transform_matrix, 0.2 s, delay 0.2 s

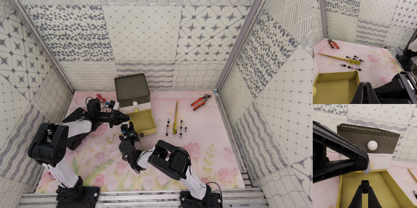R 333 74 146, 100 6 -3, 6 -99 14, 10. L 350 91 191, 4 -100 -6, -98 -5 20, 8. Camera -91 -79 908, 61 2 -79, 4 -100 1
right matrix: 0.018 0.064 0.998 0.333 0.140 -0.988 0.061 0.074 0.990 0.139 -0.027 0.146; gripper: 0.010
left matrix: 0.200 -0.979 0.037 0.350 -0.050 -0.048 -0.998 0.091 0.978 0.198 -0.059 0.191; gripper: 0.008

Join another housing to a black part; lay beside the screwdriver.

right matrix: 0.019 0.055 0.998 0.333 0.129 -0.990 0.052 0.073 0.991 0.128 -0.026 0.148; gripper: 0.000
left matrix: 0.194 -0.980 0.039 0.351 -0.049 -0.049 -0.998 0.091 0.980 0.192 -0.058 0.193; gripper: 0.000
